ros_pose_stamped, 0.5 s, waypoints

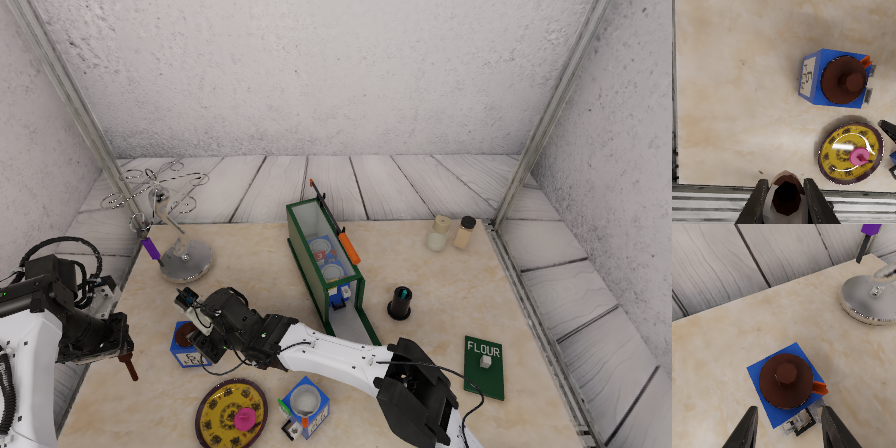R 302 267 157, 38 74 -55, 88 -47 -2, 44. L 240 387 207, 22 -7 -97, 17 -98 11, 23. Camera -75 5 863, 69 -4 -72, -4 -100 2
right_pose: {position: {x: 0.3016, y: 0.2665, z: 0.1569}, orientation: {x: -0.755, y: -0.450, z: -0.404, w: 0.252}}
right_gripper: {position: 0.0440}
left_pose: {position: {x: 0.2397, y: 0.3865, z: 0.2073}, orientation: {x: 0.989, y: 0.091, z: 0.105, w: 0.046}}
left_gripper: {position: 0.0231}

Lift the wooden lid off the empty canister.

right_pose: {position: {x: 0.2993, y: 0.2696, z: 0.1546}, orientation: {x: -0.754, y: -0.456, z: -0.404, w: 0.246}}
right_gripper: {position: 0.0448}
left_pose: {position: {x: 0.2041, y: 0.3985, z: 0.1744}, orientation: {x: 0.972, y: 0.235, z: -0.017, w: 0.017}}
left_gripper: {position: 0.0000}
